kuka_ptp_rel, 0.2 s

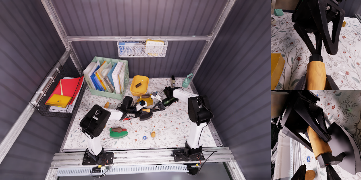R joints 12 114 79 -66 -60 -45, 297 -94 118, -27 83 -48, 62 -23 -75, 29. L joints -33 107 49 25 45 24, 301 -39 100, 11 -92 -37, -99 -13 2, 28. Camera -118 57 883, 63 -2 -78, -4 -100 0

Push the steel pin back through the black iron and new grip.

R: PTP_REL {A1 0.00, A2 0.03, A3 0.01, A4 0.05, A5 0.00, A6 0.03}
R: GRIP(30.0)
L: GRIP(17.2)
